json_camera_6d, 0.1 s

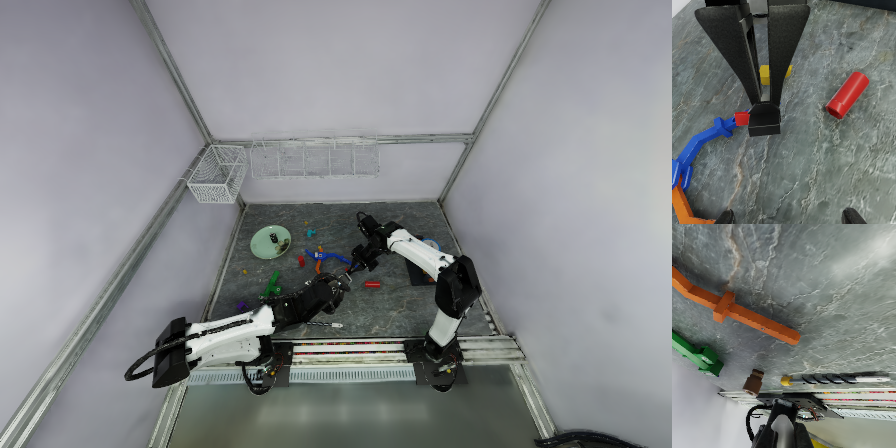R 66 176 819, -53 65 55, 66 72 -21, 9. L 6 223 749, 53 -15 83, 60 76 -25, 47. Camera 889, -1 -62 -78
{"right": {"position": [0.066, 0.176, 0.819], "rotation": [0.531, -0.251, 0.809, 0.665, 0.716, -0.214], "gripper": 0.009}, "left": {"position": [0.006, 0.223, 0.749], "rotation": [0.598, -0.630, -0.495, 0.600, 0.762, -0.245], "gripper": 0.047}}

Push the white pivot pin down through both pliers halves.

{"right": {"position": [0.066, 0.177, 0.819], "rotation": [0.531, -0.251, 0.809, 0.665, 0.716, -0.214], "gripper": 0.000}, "left": {"position": [0.016, 0.202, 0.745], "rotation": [0.509, -0.654, -0.559, 0.665, 0.712, -0.227], "gripper": 0.048}}
